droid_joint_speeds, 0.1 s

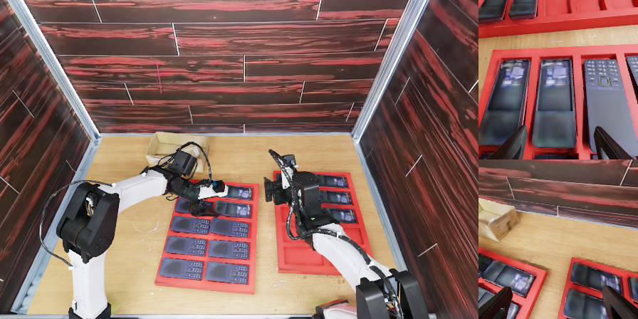R joints 15 73 39 11 0 0, 385 -200 184, 89 24 -40, 26 -97 0, 88. L joints -26 117 81 -31 41 61, 356 3 70, -4 -72 -69, -99 9 -4, 65. Camera -109 -79 879, 63 1 -77, 0 -100 -1

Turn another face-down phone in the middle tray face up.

[-0.21, -0.44, -0.30, -0.07, -0.03, -0.01, 0.00, 0.00, -0.01, -0.01, -0.01, 0.01, 0.01, 0.28]
